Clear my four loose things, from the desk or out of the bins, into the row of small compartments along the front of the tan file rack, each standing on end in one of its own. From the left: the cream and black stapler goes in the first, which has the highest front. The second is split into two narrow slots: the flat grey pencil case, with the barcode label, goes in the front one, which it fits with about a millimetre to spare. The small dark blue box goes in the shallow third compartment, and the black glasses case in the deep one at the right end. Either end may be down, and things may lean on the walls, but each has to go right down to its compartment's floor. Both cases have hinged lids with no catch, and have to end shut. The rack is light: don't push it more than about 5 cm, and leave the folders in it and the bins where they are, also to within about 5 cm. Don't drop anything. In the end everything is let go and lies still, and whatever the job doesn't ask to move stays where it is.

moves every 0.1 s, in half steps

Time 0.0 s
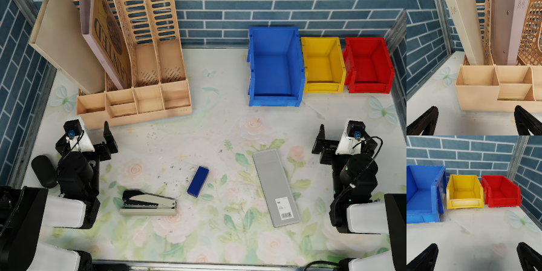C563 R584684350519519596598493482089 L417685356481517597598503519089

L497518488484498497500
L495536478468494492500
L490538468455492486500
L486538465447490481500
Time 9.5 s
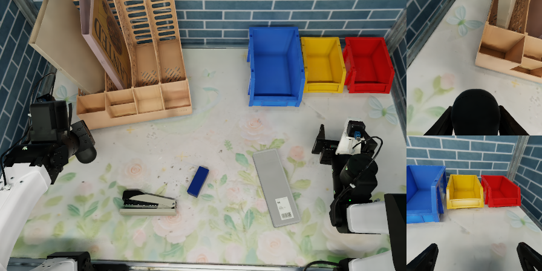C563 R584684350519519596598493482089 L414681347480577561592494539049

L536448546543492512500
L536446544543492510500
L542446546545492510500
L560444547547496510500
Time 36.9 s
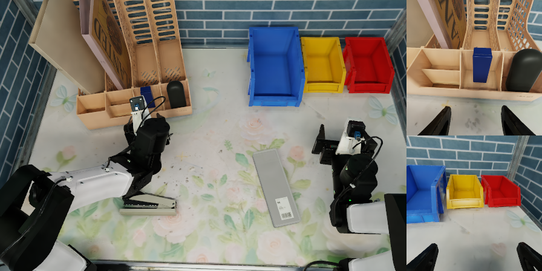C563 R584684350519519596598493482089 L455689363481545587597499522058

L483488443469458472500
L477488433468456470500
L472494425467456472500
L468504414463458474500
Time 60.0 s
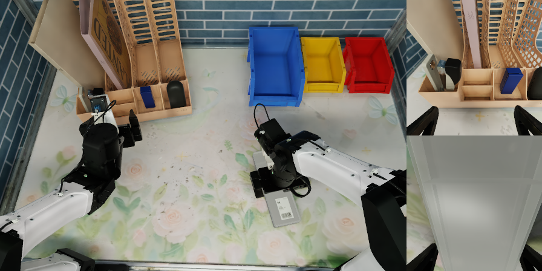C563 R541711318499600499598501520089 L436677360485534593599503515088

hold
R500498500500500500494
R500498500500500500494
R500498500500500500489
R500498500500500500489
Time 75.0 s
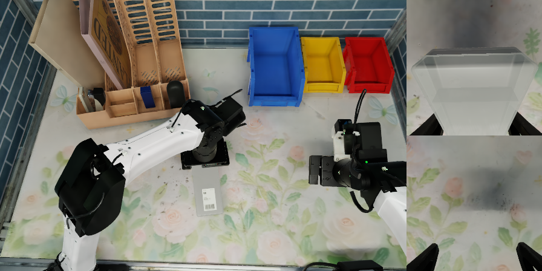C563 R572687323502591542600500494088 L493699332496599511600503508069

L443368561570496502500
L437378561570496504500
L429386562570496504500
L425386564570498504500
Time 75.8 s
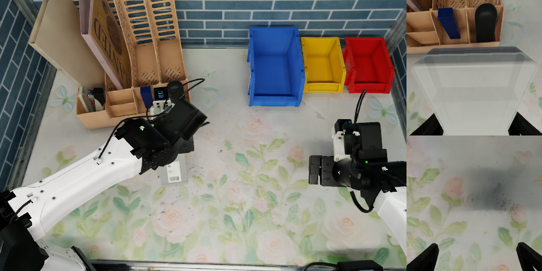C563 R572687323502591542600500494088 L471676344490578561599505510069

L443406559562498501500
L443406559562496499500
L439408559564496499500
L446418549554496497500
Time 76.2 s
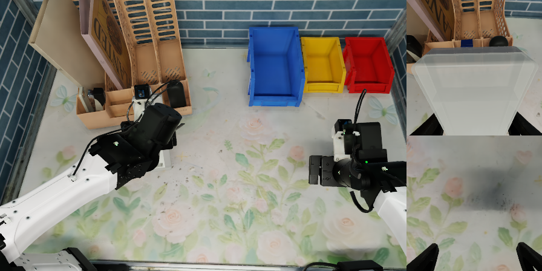C563 R572687323502591542600500494088 L461671350489564576599506510069

L446410547558496497500
L448406549564498497500
L438414547568496497500
L438412549570496496500
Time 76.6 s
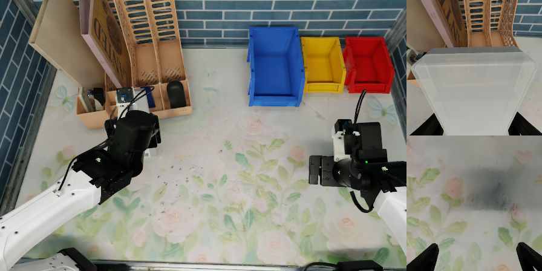C563 R572687323502591542600500494088 L452670354487549586599506511069

L462406544562496495500
L472400539564498495500
L476398535566498493500
L469408530564498493500
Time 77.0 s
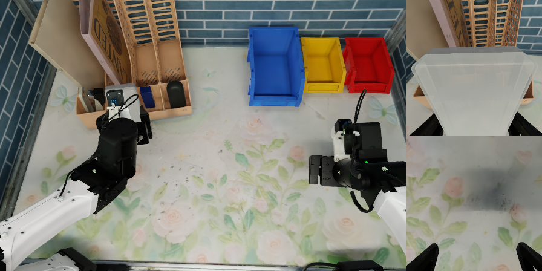C563 R572687323502591542600500494088 L447667358486531594599506512069

L475420523554498493500
L489428521546500494500
L495438516540500494500
L493446512536500494500
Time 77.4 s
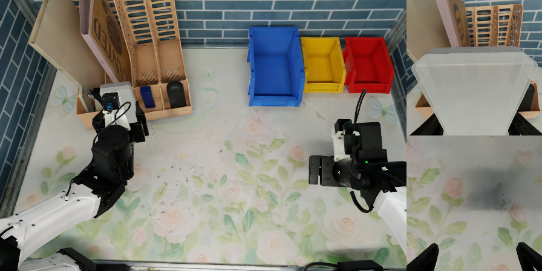C563 R572687323502591542600500494088 L445666360486519597599506513069

L491452510534498496500
L488452509534498494500
L492448508530500494500
L492442506528500493500
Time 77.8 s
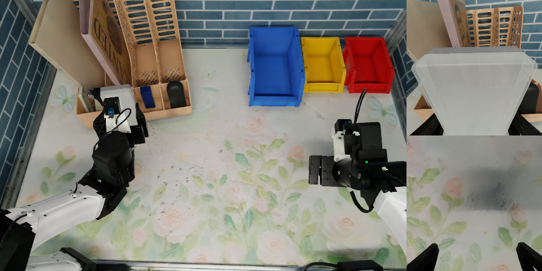C563 R572687323502591542600500494088 L444668361485515598599507514069

L494438506526500493500
L494444504522500493500
L494450504520498493500
L494454502518498493500
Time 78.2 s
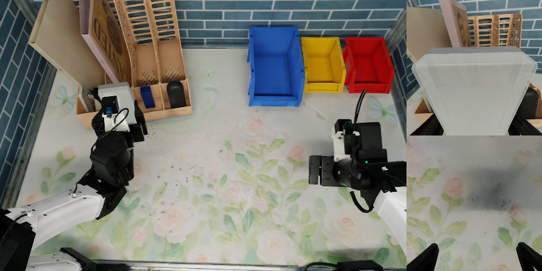C563 R572687323502591542600500494088 L444665361485511598599505514069

L496456502516500493500
L496464502514500495500
L498470500510500496500
L500478500508500496500
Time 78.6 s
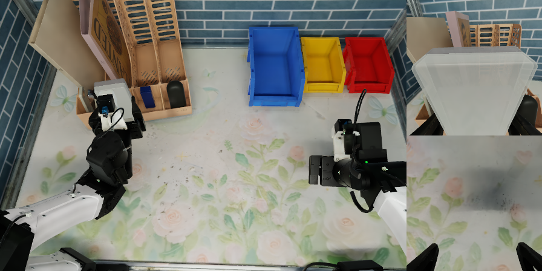C563 R572687323502591542600500494088 L443661362485506599599503515069

L502488500
L502496500
hold
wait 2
L497496516504504500500
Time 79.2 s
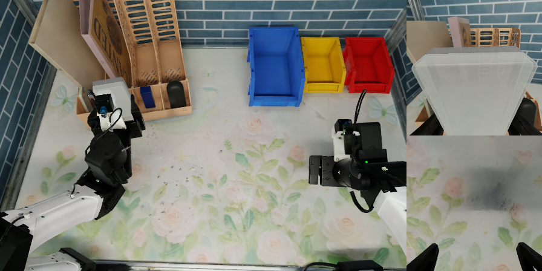C563 R572687323502591542600500494088 L443660362485504599599501515069

L490490531508508500500
L478498543508506502500
L474508547504504504500
L480512545502504504500
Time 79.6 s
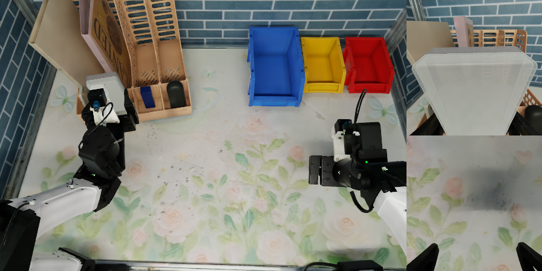C563 R572687323502591542600500494088 L438661367485503599599501515069

L482512541
L488506539502502502500
L490506539
L498504534504502502500
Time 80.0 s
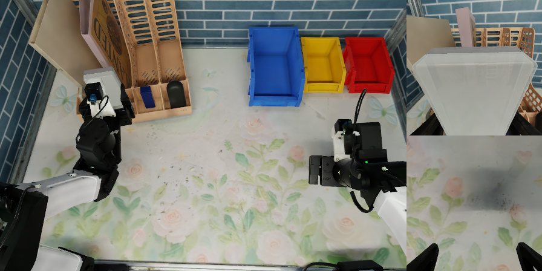C563 R572687323502591542600500494088 L435663372485502599599502515069

L500506532
L503516526504500502500
L503520520
L501530516
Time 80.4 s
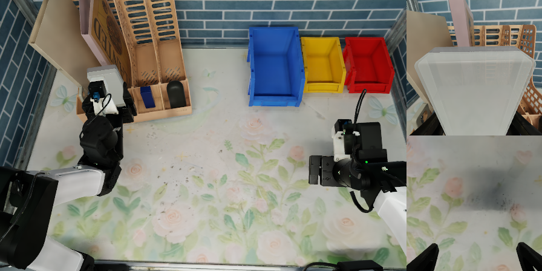C563 R572687323502591542600500494088 L436666375486502599599502514069

L501534512502498498500
L498538508500498498500
L498536504498498498500
L498534502496498498500
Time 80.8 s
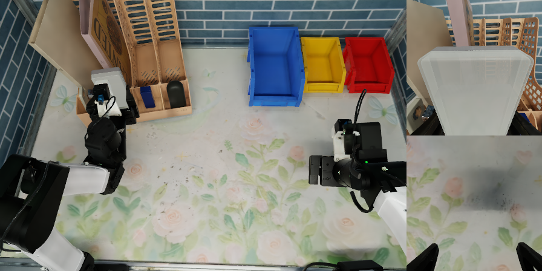C563 R572687323502591542600500494088 L436670376486502599599502514069

L498530500
L498532500
L496534498494498498500
L496538498492498500500
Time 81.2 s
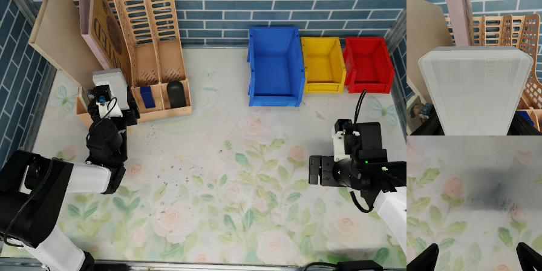C563 R572687323502591542600501494088 L436672377486503599599502514069

L496538498492498500500
L496542498492498500500
L496540496492498500500
L496534496492498500500
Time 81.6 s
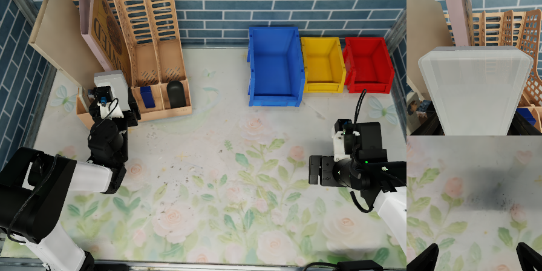C563 R572687323502591542600501494088 L436674377486504599599503514069

L494528496494498500500
L496526496494498500500
L496526496494498500500
L496528496494498500500
L496524494494500500500
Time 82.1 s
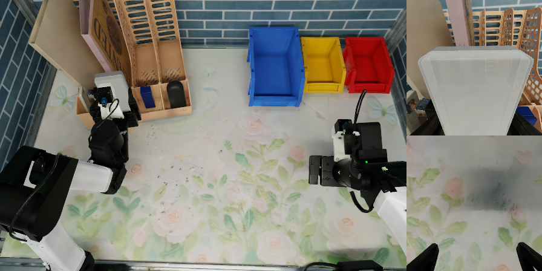C563 R572687323502591542600501494088 L436675377486504599599503514069

L496520496
L498516496
L498516496494500502500
L498516498494500502500
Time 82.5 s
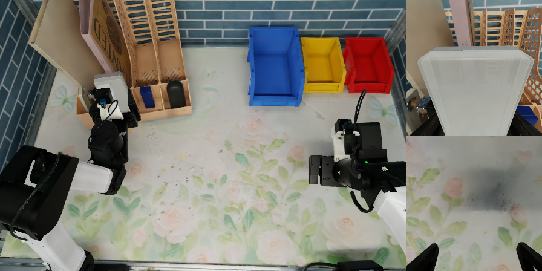C563 R572687323502591542600501494088 L436675377486504599599502514069

L498516498494500502500
L500514498494500502500
L500514498494500502500
L500514498494500502500
L500514498494500502500
L500512498
L500512498
L500510498
L500508500
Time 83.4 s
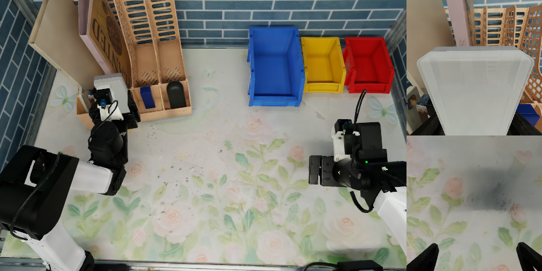C563 R572687323502591542600501494088 L435677377486505599599502514069

L500506500
L502506500
L502506500
L500504500
L500506500
L500506500
L502504500
L502504500
L500502500498500500521
L500502500498500500521
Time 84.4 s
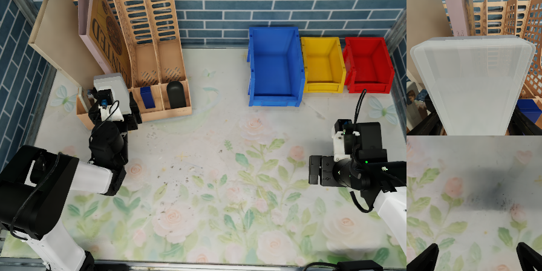C563 R572687323502591542600501494088 L435680376485510598599505514082

L500492502504500500514
L502462508516500495500
L503454510520500495500
L504454510520500493500
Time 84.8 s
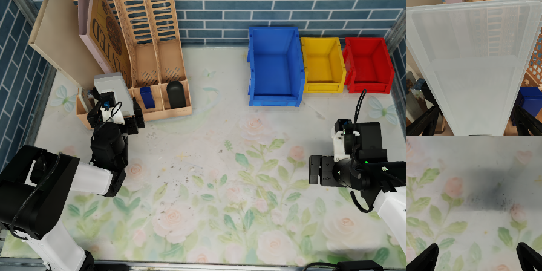C563 R572687323502591542600501494088 L435683375485513598599506514088

L504454500518498495500
L504458492514498495500
L501470476506496498500
L502476462502496498500
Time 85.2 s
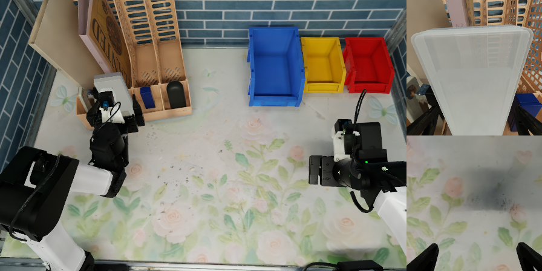C563 R572687323502591542600501494088 L436679374485510598599505515088

L503478444492498498500
L503484440482496497500
L499490448480496497500
L501486442474496493500
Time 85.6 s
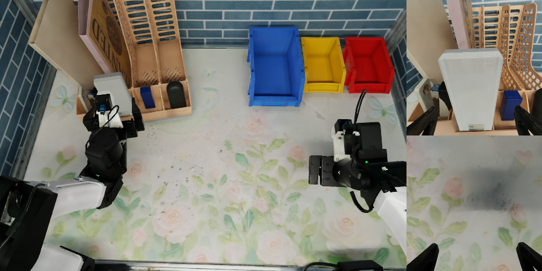C563 R572687323502591542600501494088 L437673368486511598599505514088

L503492432464498492500
L501502442468498494500
L496512464476496495500
L493530486480496499500
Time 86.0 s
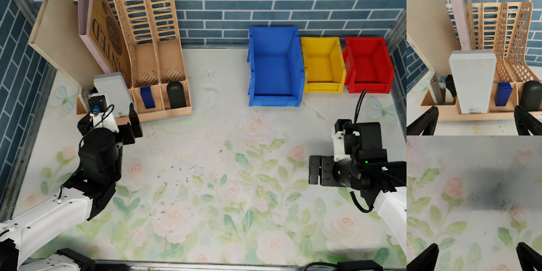C563 R572687323502591542600501494088 L438670360487523597599503513088

L496530492486496501500
L496512496494496498500
hold
hold
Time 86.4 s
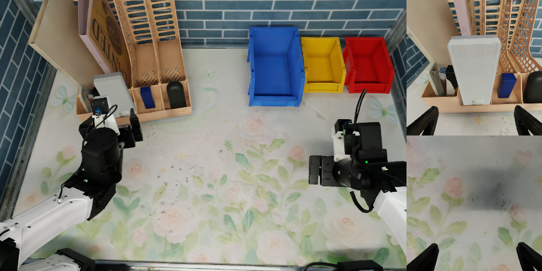C563 R572687323502591542600501494088 L438673359486528595599504514088

L500496500
L500494502
L502492502
L500494502
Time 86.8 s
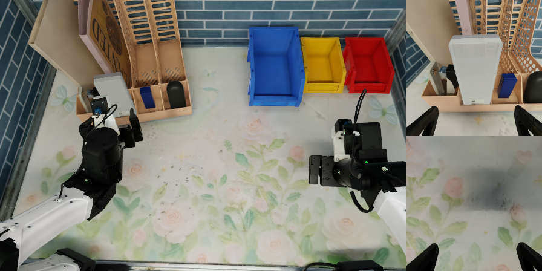C563 R572687323502591542600501494088 L437673359485528595599503515088

L500496502
hold
hold
hold
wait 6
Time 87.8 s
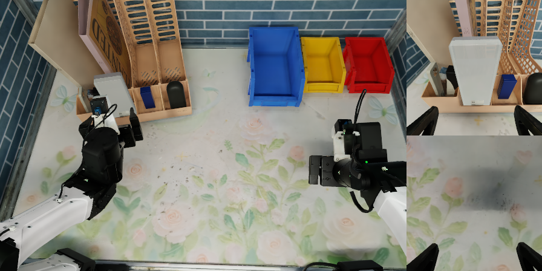C563 R572687323502591542600501494088 L438672359485527595599503515088

hold
hold
hold
hold
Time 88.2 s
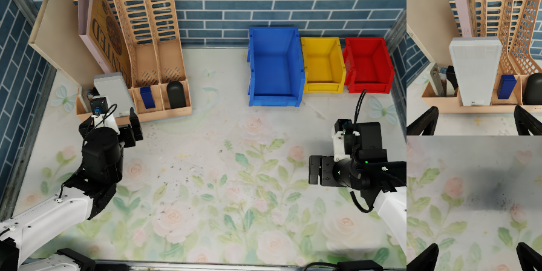C563 R572687323502591542600501494088 L438672359485527595599503515088

done
